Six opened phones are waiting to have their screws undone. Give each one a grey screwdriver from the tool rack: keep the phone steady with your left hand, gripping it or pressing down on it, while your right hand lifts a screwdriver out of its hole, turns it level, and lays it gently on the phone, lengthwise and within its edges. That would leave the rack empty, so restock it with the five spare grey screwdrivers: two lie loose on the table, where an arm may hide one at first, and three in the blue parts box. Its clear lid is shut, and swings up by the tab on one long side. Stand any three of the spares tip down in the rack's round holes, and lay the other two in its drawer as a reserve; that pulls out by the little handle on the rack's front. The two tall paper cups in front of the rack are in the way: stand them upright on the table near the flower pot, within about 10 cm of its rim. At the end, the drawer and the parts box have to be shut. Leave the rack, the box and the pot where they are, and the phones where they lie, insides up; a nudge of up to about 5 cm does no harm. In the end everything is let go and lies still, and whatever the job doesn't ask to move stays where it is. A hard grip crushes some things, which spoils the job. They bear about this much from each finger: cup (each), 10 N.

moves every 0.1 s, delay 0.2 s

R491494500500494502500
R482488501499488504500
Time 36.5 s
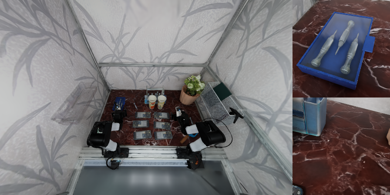C551 R577703370490537592597483517095 L427702371472544585596505529094

R466471501499476508500
R454455502500467512500
R448444504502462514500
R447446502501460514500
R458462501499469510500
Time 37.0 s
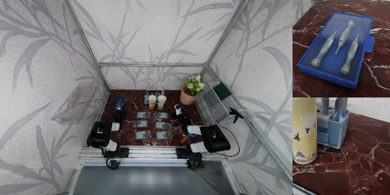C551 R565688373460531586589493544095 L427702371472544585596505529094

R470473500499477507500
R483487498499486504500
R491495498499492502500
R496498499499496501500
R497498501
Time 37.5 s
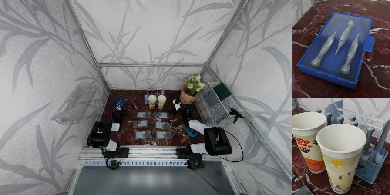C551 R556679373439527575578500563095 L427702371472544585596505529094

R498497502
R499497502
R499497502
R500498502
hold
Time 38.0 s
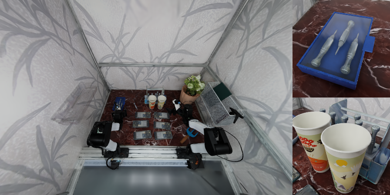C551 R555679373438527574577501564095 L427702371472544585596505529094

hold
hold
hold
R498500505501501500500
R497501509502502501500
R491507517503504501500
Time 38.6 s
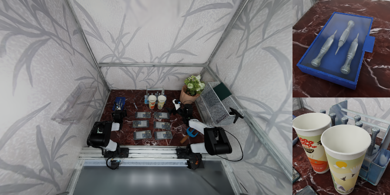C551 R555679373438527574577500564095 L427702371472544585596505529094

R487510524504505501500
R482510526504505501500
R483507527504506501500
R484502526504506502500
R485502526504506502500
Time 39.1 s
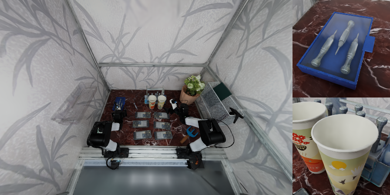C551 R550688380439530574578501563095 L427702371472544585596505529094

R484502526503505502500
R484502526503504502500
R484500524503503502500
R485499522503503502500
R487498517502502502500
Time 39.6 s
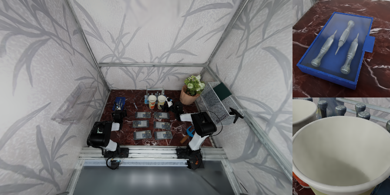C551 R543692391441529575579500562095 L427702371472544585596505529094

R489497514502502502500
R493497509502502502500
R496498505501502502500
R498498502501502502495
R498497501501502502495
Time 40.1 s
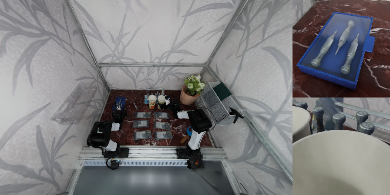C551 R540692395441528576579499562095 L427702371472544585596505529094

R498497502501502502495
R498497502501502502495
R498498501
R499498501
hold
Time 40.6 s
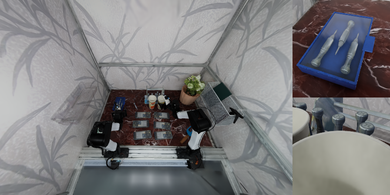C551 R539691395441527576579500561086 L427702371472544585596505529094

hold
hold
R500501499500500499495
R500502499500500499495
R500501499500500499495
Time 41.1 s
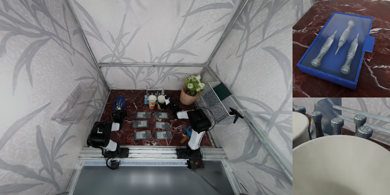C551 R539691396442526577580500560083 L427702371472544585596505529094

R500501499500500500495
R500502499500500500495
R500502499500500500495
hold
hold
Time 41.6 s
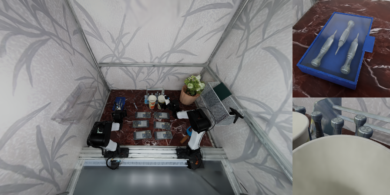C551 R539691396442526577580500560078 L427702371472544585596505529094

R500501499499500499509
hold
hold
hold
hold
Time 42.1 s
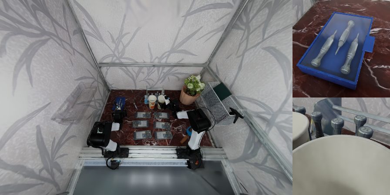C551 R539691396442526577580500560078 L427702371472544585596505529094

hold
hold
hold
hold
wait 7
R501489498500500501500
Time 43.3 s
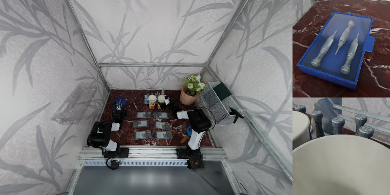C551 R539691395442527577580500560078 L427702371472544585596505529094

R503477495501500501500
R506468492
R509460491503500501500
R519455493503506501500
R528456495501512501500
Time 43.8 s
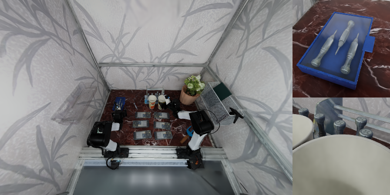C551 R540685393442529577580501560078 L427702371472544585596505529094

R543454503501521501500
R553452511502529502500
R553455518503531502500
R550455523505530503500
R546469532504529503500
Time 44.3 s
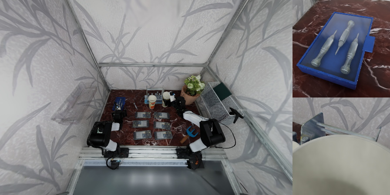C551 R555668393464529589593499538078 L427702371472544585596505529094

R545482539503529502500
R543492548503529502500
R542502554503529502500
R541511560504529503500
R540513564505529503500
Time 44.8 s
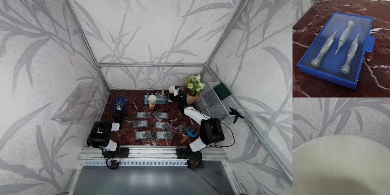C551 R568665406492530595600498509078 L427702371472544585596505529094

R536515565506527502500
R534515564507525502500
R530513558507522502500
R528512553507521502500
R524513543507517502500
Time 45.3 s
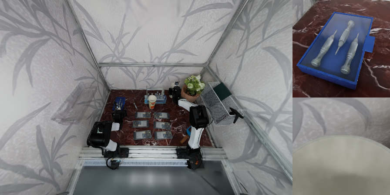C551 R578676431521532593598496479078 L427702371472544585596505529094

R520515535507514502500
R515521522506509502500
R511524515505506502500
R508514509506504502500
R507501509508503502500
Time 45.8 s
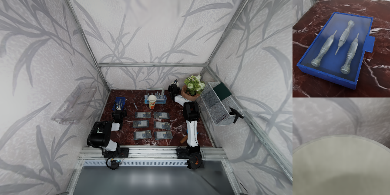C551 R583686442533532589594495466078 L427702371472544585596505529094

R507492509509503503500
R506489509510503503500
R506490508509503503500
R506490508509503502500
R505495508508502502500
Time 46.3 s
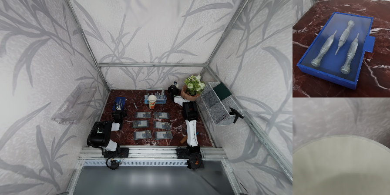C551 R583689443534532588594496465078 L427702371472544585596505529094

R504500507507501502500
R501506504505501501500
R500510503504500501500
R499507501
R498505500
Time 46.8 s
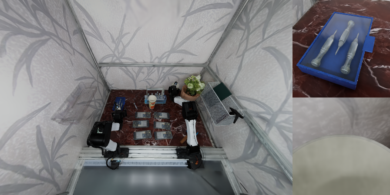C551 R585690445536527589593499463078 L427702371472544585596505529094

R499503499
R499504499
R499505499
R499505498
R499506498
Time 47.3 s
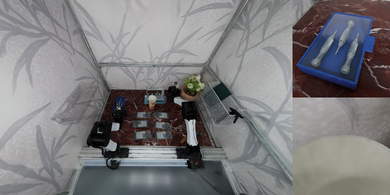C551 R585690445536526590593500463078 L427702371472544585596505529094

R499505499
R499502500
hold
hold
R499502500
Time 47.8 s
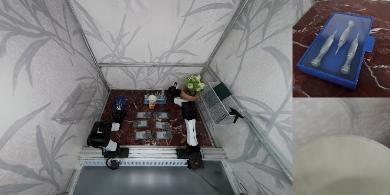C551 R585691445536526590593500463078 L427702371472544585596505529094

R499502500
R499502500
hold
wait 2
R499500500499500500517
R499500500499500500517
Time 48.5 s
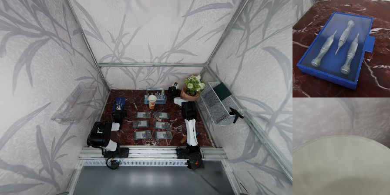C551 R585691445536526590593500463081 L427702371472544585596505529094

R499501500499500500510
hold
hold
hold
R498488495501500500500
R497474489503501500500
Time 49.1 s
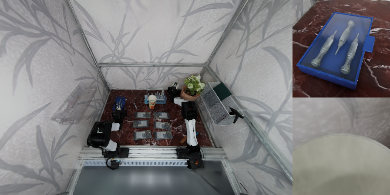C551 R585691445536526590593500463094 L427702371472544585596505529094

R494469479504501501500
R492459472505501501500
R487446468507501501500
R485442466509501501500
R484444459509499501500
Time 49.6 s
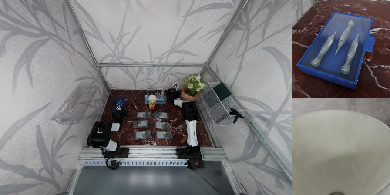C551 R583692437535530589593498464094 L427702371472544585596505529094

R484450453508496501500
R491455446508488501500
R497455442509481500500
R501458443509478500500
R504459449509477500500
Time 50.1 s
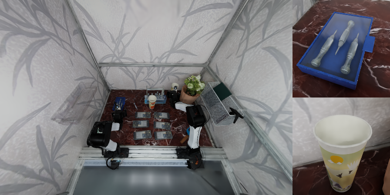C551 R577683413523531592597499477094 L427702371472544585596505529094

R497464455509477500500
R489470457508477499500
R474475459507476499500
R466478459507475499500
R454480460507474499500
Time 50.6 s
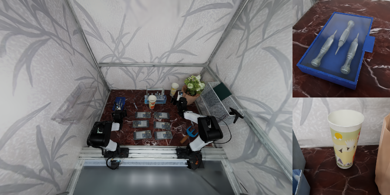C551 R576678394498529596600501501094 L427702371472544585596505529094

R445482461507473499500
R427486462506471499500
R419491463506471500500
R415495467505473500500
R417498472505475500500
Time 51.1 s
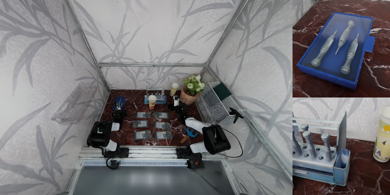C551 R555678381469529591595502532094 L427702371472544585596505529094

R437499481504482500500
R456498488504487499500
R478486496506494501500
R489478502508497502500
R495477504508499502500
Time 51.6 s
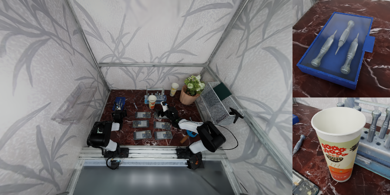C551 R530684371448533579584502555094 L427702371472544585596505529094

R496479504507499502500
R496479504507499502500
R496480504507499502500
R496482503506499502500
R498486501505499501500
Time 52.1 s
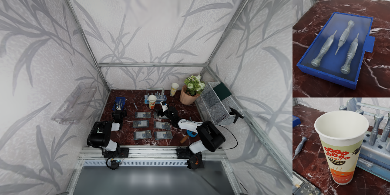C551 R530682372447530579584501555094 L427702371472544585596505529094

R499491500
R500494499
R500495499
R500496499
hold
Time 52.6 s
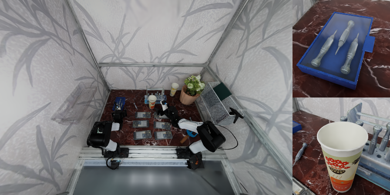C551 R529679372447527580583499555094 L427702371472544585596505529094

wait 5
R497502504500500501500
R495503508
R489510517
R484520524500500501500
R482528526
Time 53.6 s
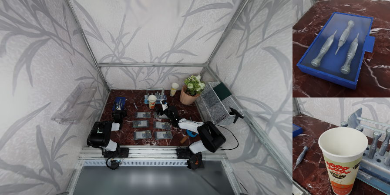C551 R528677374446524581583499556094 L427702371472544585596505529094

R483529524
R484521523499501500500
R484516524
R485514525
R485517525
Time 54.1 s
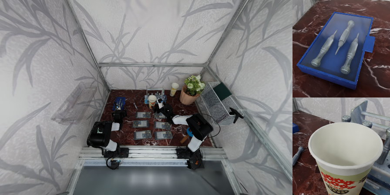C551 R520686385445525580582499557094 L427702371472544585596505529094

R488519524
R488519522497501499500
R491517518497501499500
R493517515497501499500
R498520508496501498500
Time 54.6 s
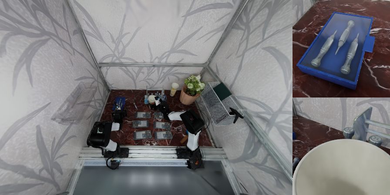C551 R514686394445522580582499557094 L427702371472544585596505529094

R500522504495502498500
R502522501495502498495
R502521501495502498495
R502521501495501498495
R502521501495501498500
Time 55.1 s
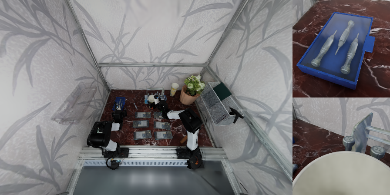C551 R513686395444521580582499557090 L427702371472544585596505529094

R502518501495501498500
R502512501497501499500
R502505501
R502501501
R502500501500501500495
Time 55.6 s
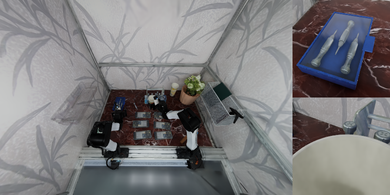C551 R513691395445526579582500557088 L427702371472544585596505529094

R502500501500501500495
R501500501500501500495
R501500500500500500495
R500500500500500500495
R500499500500500500495
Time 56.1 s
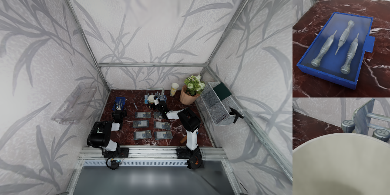C551 R513691395446526580583500556081 L427702371472544585596505529094

R500500500500500500495
R500500500
hold
hold
R500500500500500500509
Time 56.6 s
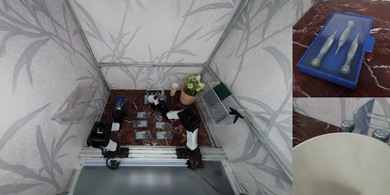C551 R513691395446526580583500556077 L427702371472544585596505529094

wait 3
R501486498
R503473496501500500500
R506463492
R508454488
R517451486504501502500
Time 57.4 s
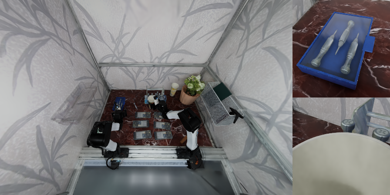C551 R514689394446528579583500556078 L427702371472544585596505529094

R527458485503503502500
R545477486502506501500
R560491491501509500500
R569500494500511499500
R569498495501511500500
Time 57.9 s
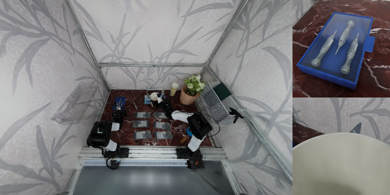C551 R525676391450524584586500551078 L427702371472544585596505529094

R567492497503511500500
R566489499504511501500
R562496506502511500500
R557504512501511499500
R549504519501511499500
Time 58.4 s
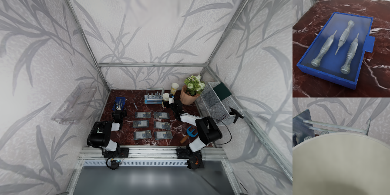C551 R556678392470527591595501531078 L427702371472544585596505529094

R543504525501512499500
R536499536501513499500
R533492544503514500500
R530490547504515500500
R530495545503515500500
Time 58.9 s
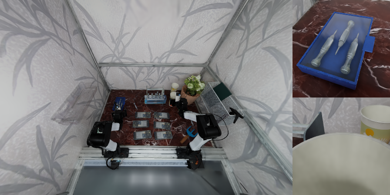C551 R575680406488527595599500512078 L427702371472544585596505529094

R524504536502512500500
R519510527501509500500
R512516515500506500500
R507517508501503500500
R505507504502502500500
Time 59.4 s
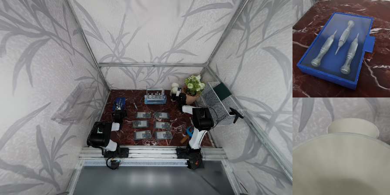C551 R581685418500528596600500501078 L427702371472544585596505529094

R504497503504501500500
R504491502505501500500
R504490502505501500500
R504492501504501500500
R503493501503501500500
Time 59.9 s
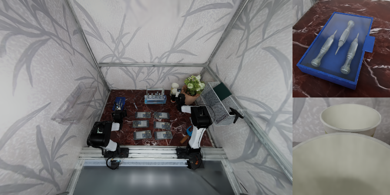C551 R581688419500529596600499500078 L427702371472544585596505529094

R503498501503501500500
R502504501503501500500
R501511500
R500520498499500500500
R500518497
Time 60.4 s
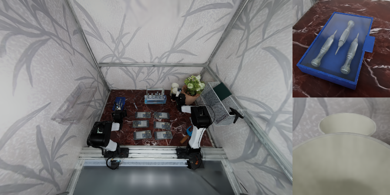C551 R582688420501524597600500499078 L427702371472544585596505529094

R500512497
R500506497
R500505497
R500506497
R500506498
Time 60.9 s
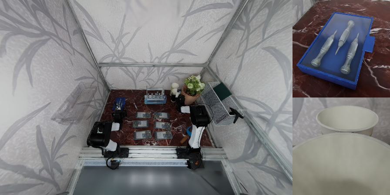C551 R582690420501525597600500499078 L427702371472544585596505529094

R500504499
R500503499
R500503499
R499502499
hold
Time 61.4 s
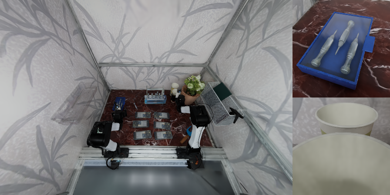C551 R583691419502526597600500498078 L427702371472544585596505529094

hold
hold
R499500500500500500517 L510499499500503500495
R499500500500500500517 L519498497499505500495
R499490495501500500510 L541499494498511500485
R499479489503500501500 L559499492496517500488
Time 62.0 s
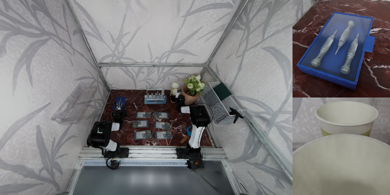C551 R583691419502526597600500498094 L429702371473544586596506527090

R499474479503500501500 L570498491496520500481
R499464473504500501500 L573498492495520500487
R499459469505500500500 L574500492495520500480
R499463466504500500500 L575501493495520500487
R498471463 L573503492494520500481
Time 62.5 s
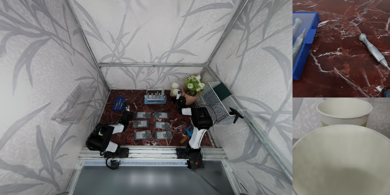C551 R583686410502525597600500498094 L462701368503548588600506494056

R497475462501501500500 L573507491493521501487
R482484472501500500495 L575506490493522501480
R470491481501499501495 L577506489493523501486
R448505494501496501495 L578506488493524501480
R436512502501494501495 L578506488493524502487
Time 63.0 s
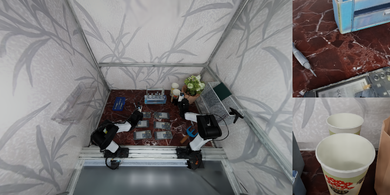C551 R579680399500523597600500500090 L490701365526552581594505467028

R433516505501494500495 L571506489494522502486
R436514506501494500495 L566505489495521501492
R453501505503497501495 L548515491496516501500
R467494505504498501495 L534524493497512501500
R484489505504500501495 L517530494497507503500
